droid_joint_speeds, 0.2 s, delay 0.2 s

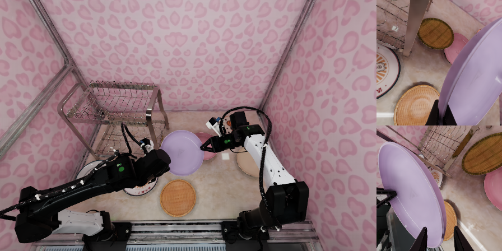R joints 8 83 75 -60 -52 -10, 287 -132 248, 11 82 -57, 53 -53 -66, 31. L joints -64 74 72 -52 -29 -75, 216 47 248, 65 -24 -72, 18 -87 46, 6. Camera -122 -60 890, 64 0 -77, -1 -100 -1

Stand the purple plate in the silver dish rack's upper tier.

[-0.12, 0.31, 0.03, 0.13, -0.03, 0.11, 0.66, -0.08, -0.01, 0.21, -0.17, -0.17, 0.01, 1.00]
